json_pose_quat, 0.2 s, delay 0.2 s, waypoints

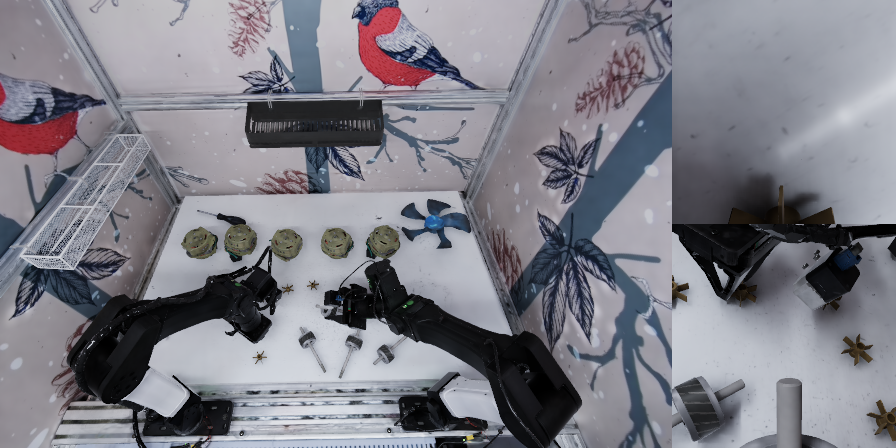R 218 -39 132, 20 83 -52, 97 -8 24, 44. L 201 172 18, 1 0 -100, -56 -83 -1, 32. Camera -121 -56 880, 64 0 -77, -2 -100 -1
{"right": {"position": [0.218, -0.039, 0.132], "rotation": [0.245, -0.600, -0.633, -0.423], "gripper": 0.044}, "left": {"position": [0.201, 0.172, 0.018], "rotation": [0.001, -0.956, 0.295, -0.006], "gripper": 0.032}}

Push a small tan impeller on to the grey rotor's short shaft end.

{"right": {"position": [0.219, -0.039, 0.133], "rotation": [0.244, -0.601, -0.634, -0.421], "gripper": 0.000}, "left": {"position": [0.202, 0.172, 0.048], "rotation": [0.002, -0.956, 0.293, -0.010], "gripper": 0.022}}
